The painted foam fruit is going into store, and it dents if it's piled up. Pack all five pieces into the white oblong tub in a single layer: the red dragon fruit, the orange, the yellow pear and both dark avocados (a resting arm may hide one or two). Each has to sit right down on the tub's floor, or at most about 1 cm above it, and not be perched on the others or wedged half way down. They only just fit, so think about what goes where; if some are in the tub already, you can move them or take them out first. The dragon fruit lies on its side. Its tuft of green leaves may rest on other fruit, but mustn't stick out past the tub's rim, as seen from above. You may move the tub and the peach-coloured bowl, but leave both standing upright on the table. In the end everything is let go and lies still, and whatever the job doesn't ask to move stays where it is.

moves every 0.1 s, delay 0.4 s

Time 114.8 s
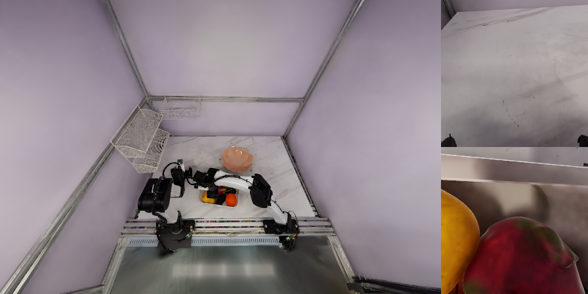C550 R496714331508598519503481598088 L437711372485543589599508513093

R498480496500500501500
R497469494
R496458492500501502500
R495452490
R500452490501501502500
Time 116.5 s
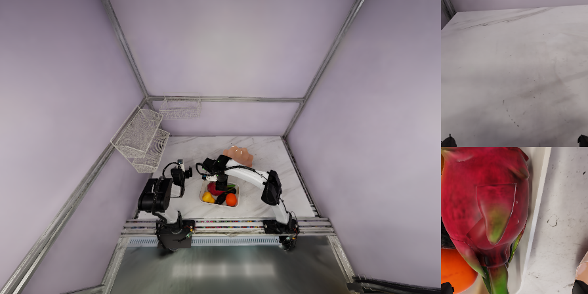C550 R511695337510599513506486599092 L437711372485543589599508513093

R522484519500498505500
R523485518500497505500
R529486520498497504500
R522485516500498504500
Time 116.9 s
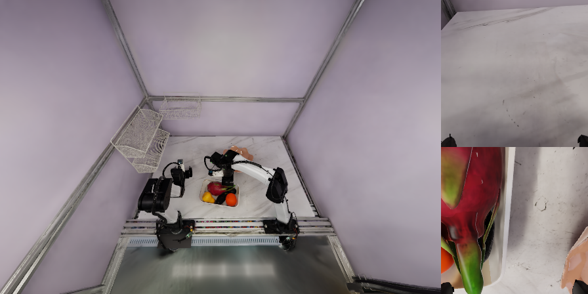C550 R520695343509599510506489599092 L437711372485543589599508513093

R523484517500498504500
R524485515499497504500
R526485516499496504500
R525486514499497503500
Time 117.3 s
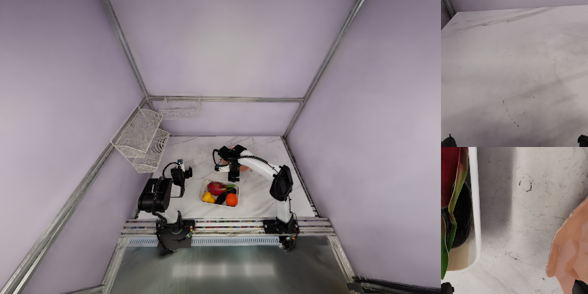C550 R530694351507599507508492599092 L437711372485543589599508513093

R521488511499497503500
R515490506498497503500
R512491504497497503500
R510491503497497503500
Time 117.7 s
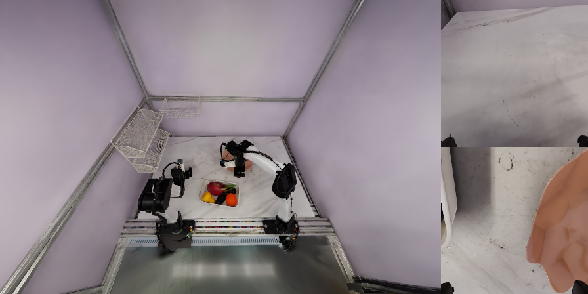C550 R539693357505600506507494600092 L437711372485543589599508513093

R509492503498498503500
R507492503498498503500
R504492502499499503500
R503495501498499503500
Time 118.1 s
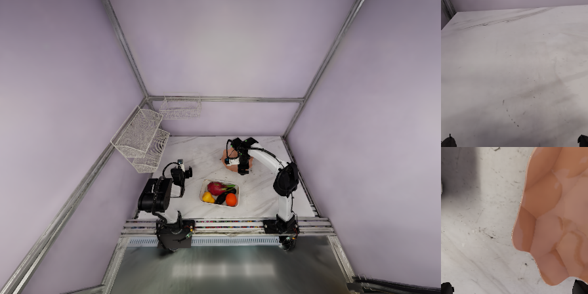C550 R543693360505600503506496600092 L437711372485543589599508513093

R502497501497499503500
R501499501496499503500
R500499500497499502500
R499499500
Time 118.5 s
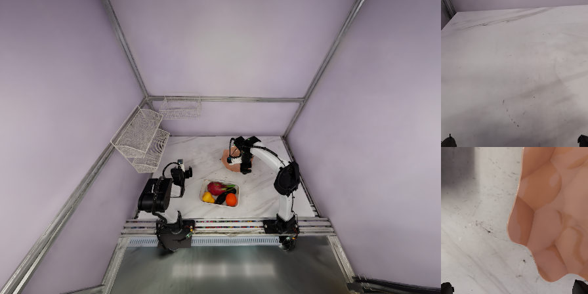C550 R546693361503600501505498600092 L437711372485543589599508513093

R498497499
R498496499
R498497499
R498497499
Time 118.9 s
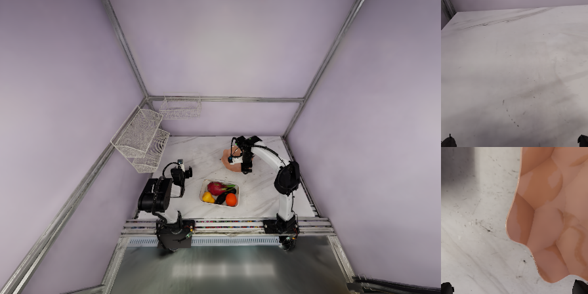C550 R547694361502600499505501600092 L437711372485543589599508513093

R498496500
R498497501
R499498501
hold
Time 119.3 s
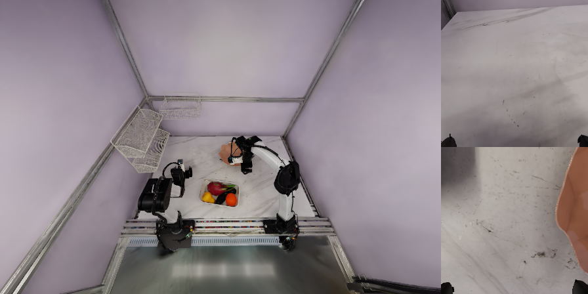C550 R547694361501600499504501600092 L437711372485543589599508513093

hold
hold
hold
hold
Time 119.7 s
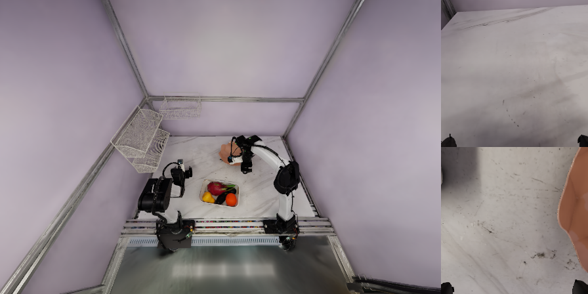C550 R546693361501600498504502600092 L437711372485543589599508513093

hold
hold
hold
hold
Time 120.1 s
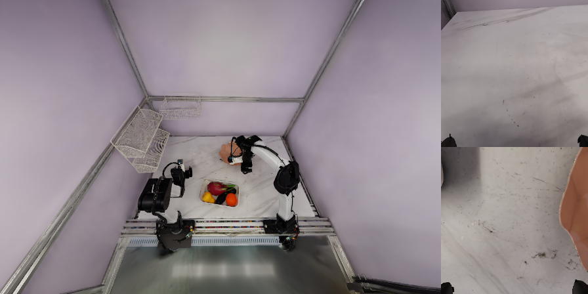C550 R546693361501600498504502600092 L437711372485543589599508513093

hold
hold
hold
hold
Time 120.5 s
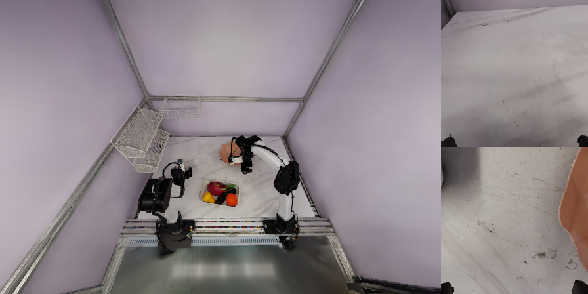C550 R546693361501600498504502600092 L437711372485543589599508513093

hold
hold
hold
hold
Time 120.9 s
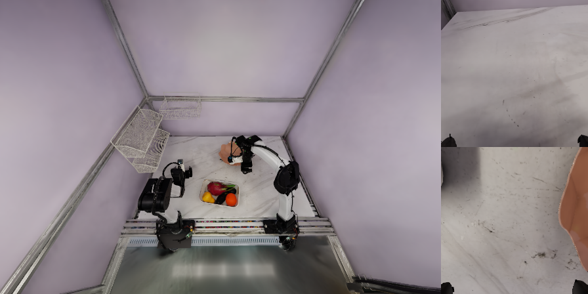C550 R546693361501600498504502600092 L437711372485543589599508513093

done
